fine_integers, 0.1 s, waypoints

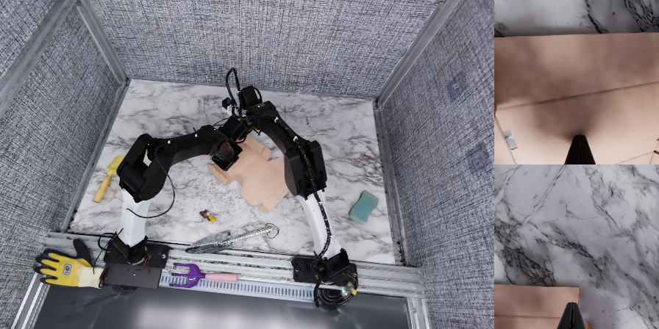R 486 30 57, 28 41 -87, 80 -60 -3, 0. L 369 35 15, 21 -19 -96, 74 -61 28, 0. Camera -106 -50 915, 46 3 -89, 9 -100 2
48624,3004,5658,-25229,-12404,-6472,0,36905,3483,1516,25991,12216,1666,0

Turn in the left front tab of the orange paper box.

48715,2008,7658,-25629,-12179,-6051,2113,35372,4585,-688,26773,12676,1053,0
